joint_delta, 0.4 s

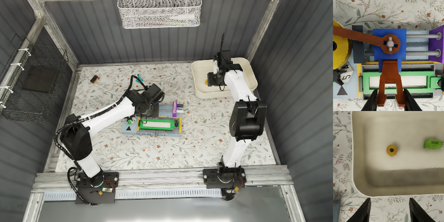R joints 0 104 90 -46 0 -1, 456 -300 158, 48 1 -87, 2 -100 0, 55. L joints -48 100 83 -55 -13 -40, 292 41 137, 37 -7 -93, -10 -99 3, 32. Camera -182 -48 959, 50 1 -86, -3 -100 -3

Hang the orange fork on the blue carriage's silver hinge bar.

R500500500500500500501 L485528452496540478496
